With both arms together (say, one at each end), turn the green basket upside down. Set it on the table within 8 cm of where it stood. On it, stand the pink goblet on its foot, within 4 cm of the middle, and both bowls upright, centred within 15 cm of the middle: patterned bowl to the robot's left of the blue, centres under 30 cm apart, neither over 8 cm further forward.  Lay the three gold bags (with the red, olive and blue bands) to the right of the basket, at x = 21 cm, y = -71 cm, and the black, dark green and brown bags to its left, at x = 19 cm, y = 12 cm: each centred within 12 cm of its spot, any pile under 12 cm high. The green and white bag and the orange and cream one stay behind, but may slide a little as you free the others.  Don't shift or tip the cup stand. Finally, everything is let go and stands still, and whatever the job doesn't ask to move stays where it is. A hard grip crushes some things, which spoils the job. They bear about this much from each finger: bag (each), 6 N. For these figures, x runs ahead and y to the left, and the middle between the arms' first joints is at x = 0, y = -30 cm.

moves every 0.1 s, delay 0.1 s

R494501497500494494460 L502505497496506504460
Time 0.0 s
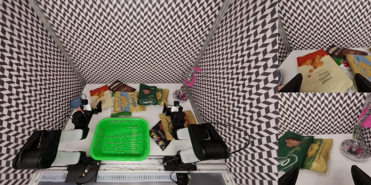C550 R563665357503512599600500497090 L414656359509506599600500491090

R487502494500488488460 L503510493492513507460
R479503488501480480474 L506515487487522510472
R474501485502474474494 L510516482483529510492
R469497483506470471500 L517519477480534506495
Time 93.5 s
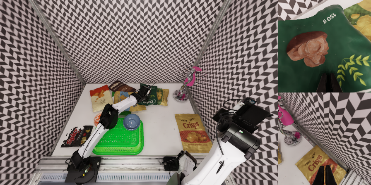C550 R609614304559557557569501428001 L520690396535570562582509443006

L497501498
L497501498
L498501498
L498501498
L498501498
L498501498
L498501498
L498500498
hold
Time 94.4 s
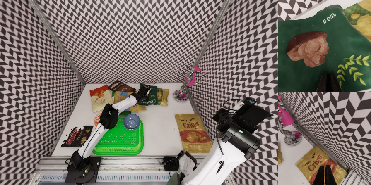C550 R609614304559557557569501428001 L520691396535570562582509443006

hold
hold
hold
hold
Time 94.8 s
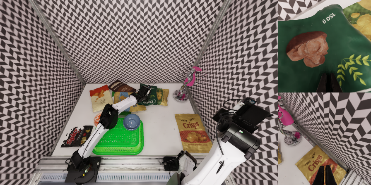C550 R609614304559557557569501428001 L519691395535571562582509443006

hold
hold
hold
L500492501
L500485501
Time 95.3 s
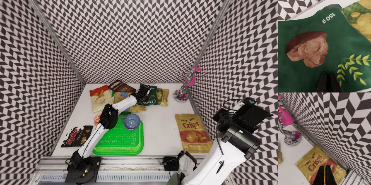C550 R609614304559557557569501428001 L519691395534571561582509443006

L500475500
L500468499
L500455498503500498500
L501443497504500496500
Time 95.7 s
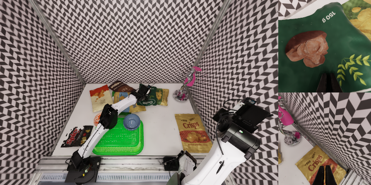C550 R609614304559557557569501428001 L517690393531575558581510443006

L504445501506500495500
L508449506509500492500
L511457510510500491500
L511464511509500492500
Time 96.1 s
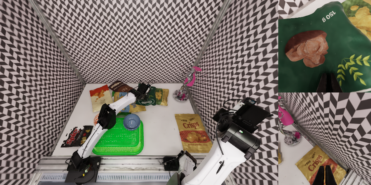C550 R609614304559557557569501428001 L515684390529578555581511443006

L512468512509500492500
L512469512509500492500
L511471512509500492500
L510474511508500493500
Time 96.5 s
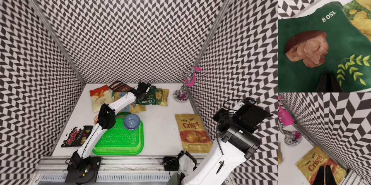C550 R609614304559557557569501428001 L515682391530577556581511443006

L508477509507500494500
L506482507505500495500
L504490504503500497500
L502497502
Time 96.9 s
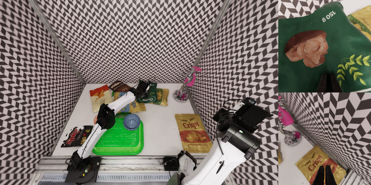C550 R609614304559557557569501428001 L517676393533573560582510443006

L501502500
L499504500
L499504499
L499506499
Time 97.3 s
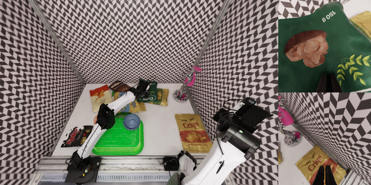C550 R609614304559557557569501428001 L518674394535571562582509443006

L499506499
L499505499
L499505499
L499505499
L499505499
L499505499
L499505499
L499504499
L500504499
L500504499
L489494498500492500500
L478485497500485499500
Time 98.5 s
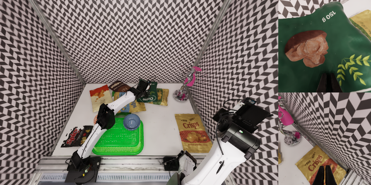C550 R609614304559557557569501428001 L517675393534571562582509444006

L458472494501475499500
L445454493504469497500
L434442491507467497500
L428441491509467496500
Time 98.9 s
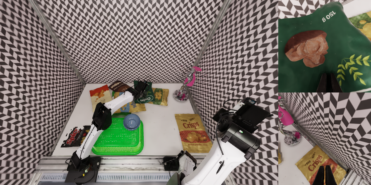C550 R609614304559557557569501428001 L509674391522574564590510457006

L424451488508470497500
L419463488506472498500
L418471487505474499500
L419473485505477499500
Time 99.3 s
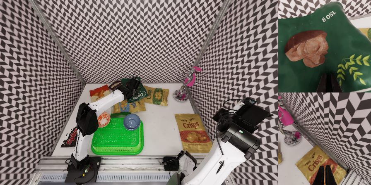C550 R609614304559557557569501428001 L486656385504569572598510486006

L421474482504479499500
L422475480504480498500
L422478479504481498500
L421483476502481499500
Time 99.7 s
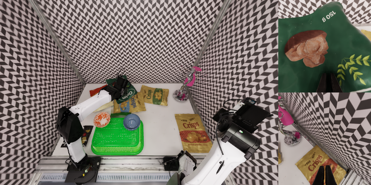C550 R609614304559557557569501428001 L462649380491568573600508505006

L422488474501481499500
L423491472501481500500
L423496468500481500500
L424499465500480501500
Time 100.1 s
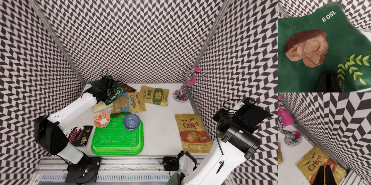C550 R609614304559557557569501428001 L438643373479567572597505523006

L425501462500479501500
L427504460500479501500
L430509455500478501500
L432513452500477501500
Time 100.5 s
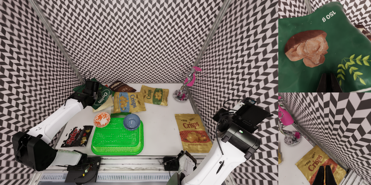C550 R609614304559557557569501428001 L415642363466566567590503542006

L438519448500476501500
L442523445500476501500
L450530441499477500500
L455534438500477500500
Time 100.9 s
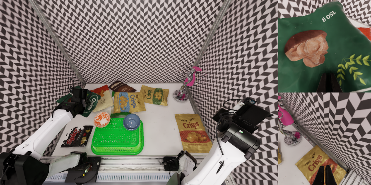C550 R609614304559557557569501428001 L396647347453566558579502562006

L463539437500478499500
L469542437500479499500
L475545440501480500500
L478548442501481500500
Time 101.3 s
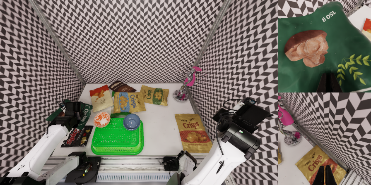C550 R609614304559557557569501428001 L385659328444568546565501576006

L482550449501483501500
L484550456501485502500
L488544473501490502500
L491538485501493503500
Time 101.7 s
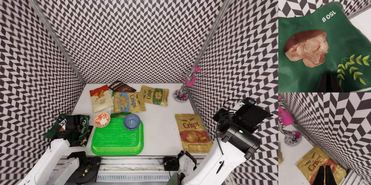C550 R609614304559557557569501428001 L380676312439570537553501585006

L493532496503495503500
L494531500503496503500
L494521499502496503500
L494509500503496503500
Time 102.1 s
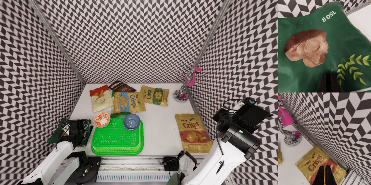C550 R609614304559557557569501428001 L380687309438570535551502586006

L494500499504497503500
L495500497503497503500
L495502494501497503500
R500500500500500500505 L496505492498497502500
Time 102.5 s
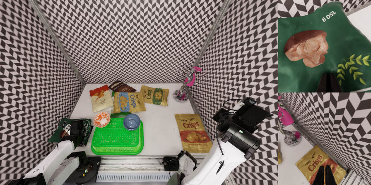C550 R609614304559557557569501428001 L379687311438568538551499586006

L496505492498497502500
L497502495499498501500
L498502496
L499501498
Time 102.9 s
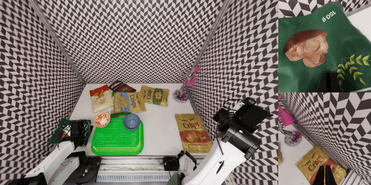C550 R609614304559557557569501428001 L378688310436568536549501587006

hold
hold
hold
hold
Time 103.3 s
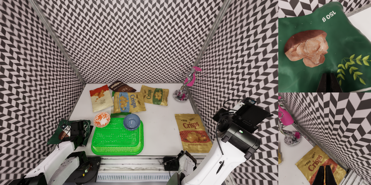C550 R609614304559557557569501428001 L378688309435568535549501587006

hold
hold
R500500500500500500517 L501500500499500500516
R500500500500500500517 L501500500499500500516
R500500500500500500509 L501500500499500500512
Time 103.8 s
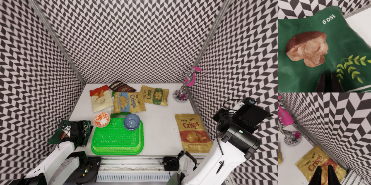C550 R609614304559557557569501428013 L378688309435568535548501588014

hold
hold
hold
R486507508498494505500 L505494498
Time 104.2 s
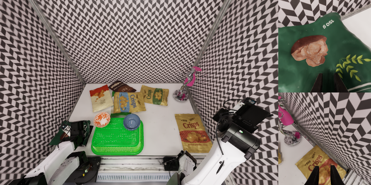C550 R609614304559557557569501428018 L378688309435568535548501588019

R472514517496488511500 L511488495
R454524526492480518500 L515482494
R444529529490477522500 L515480491
R437532529487475525500 L512482487
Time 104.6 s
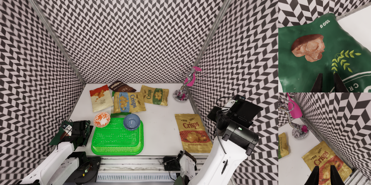C550 R601618310545564562579504439018 L382685309436567537550500586019

R433533528485475526500 L510483485497498501500
R431532526483476525500 L505480487497500501500
R429532525482476524500 L501477490496502501500
R428532524482478521500 L498475492497503501500
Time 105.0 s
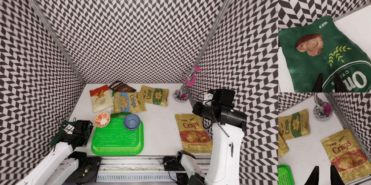C550 R581629323509581558591516463018 L386679307437567538551500586019

R429528522483479518500 L499475494496505501500
R430526523484481514500 L499477494495507500500
R431526523485482511500 L501478495495509500500
R432526524487484508500 L502478496496510499500
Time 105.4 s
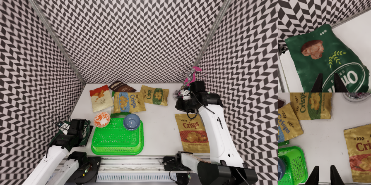C550 R559639332483590540595526483018 L385669307437566541553498585019

R433525525490486506500 L504478497497511499500
R433524528494488503500 L504486498497509499500
R433524529497489501500 L504494499496507499500
R434525530500491499500 L504501499496505499500
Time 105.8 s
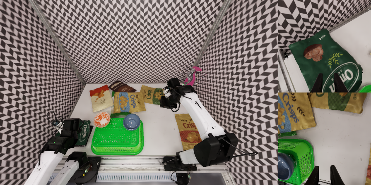C550 R536649340473593525596528499018 L385663306439565545558498581019

R437526531503493497500 L504501500497504499500
R438526533507495495500 L503500501498503499500
R438526534509496494500 L503500501499503498500
R437526535513498494500 L503499502
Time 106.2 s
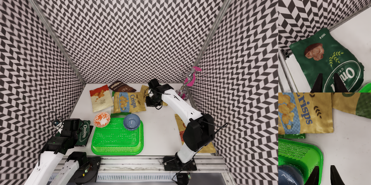C550 R517658347472593522596526510018 L385663305440566545560500580019

R437527536515500493500 L502499501
R438527536518502494500
R437526538520504495500
R438526538523506496500
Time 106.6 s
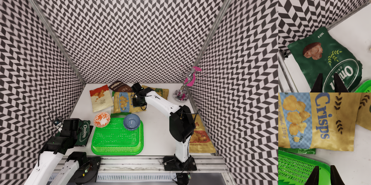C550 R493669357477591533597517520018 L386663306442568545562500579019

R437525539525508498500
R458515530519507499500
R480505522513507500500
R497495516508506500500
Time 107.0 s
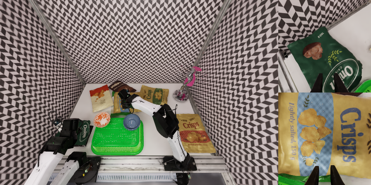C550 R474679364480585549597510522018 L386663306442568546562500579019

R503493514506505500500
R503495510503504500500
R503498507502503499500
R503499506
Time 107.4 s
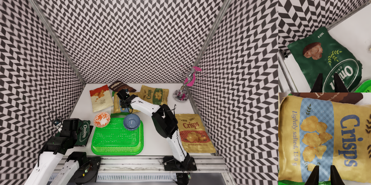C550 R473678366481582554598510520018 L386663306442568546562500579019

R503503503
R503506500
R502506499
R501505499
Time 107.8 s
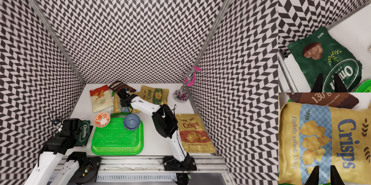C550 R474676368482581556598509518018 L386663306442568546562500579019

R501503498
R501502498
hold
hold
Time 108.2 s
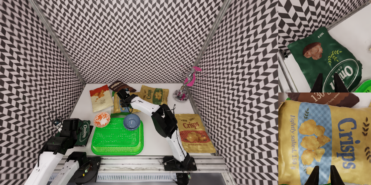C550 R474677368483581556598509517018 L386663306442568546562500579019

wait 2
R497508507499501500500
R494514515
R494514516
R495516514
R495512511500501501500
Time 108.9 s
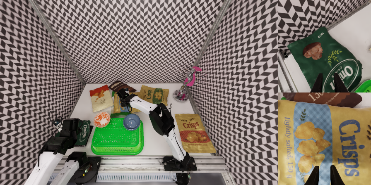C550 R473682371485582555598508516018 L386663306442568546562500579019

R492509512
R492508511
R493505509
R494503508
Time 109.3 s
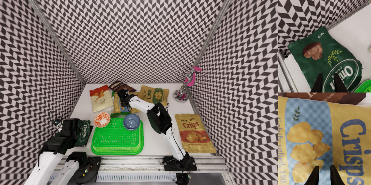C550 R473686374486583554599507515018 L386663306442568546562500579019

R493503506502500503500
R492504506502500503500
R492506506502500503500
R493507505
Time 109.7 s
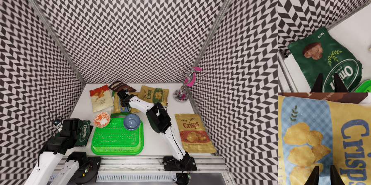C550 R473688375486583554599507515018 L386663306442568546562500579019

R494505505
R494501504502499502500
R495501503
R495501502
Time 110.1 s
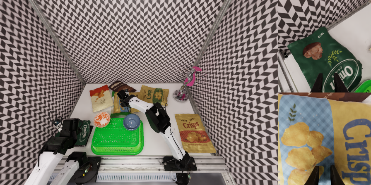C550 R472689375486582555599508515018 L386663306442568546562500579019

R496501502
R496502502
R497502501
R497501501
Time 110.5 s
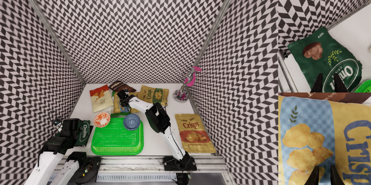C550 R471689376485582556599508515018 L386663306442568546562500579019

R498501500
hold
hold
R499501499
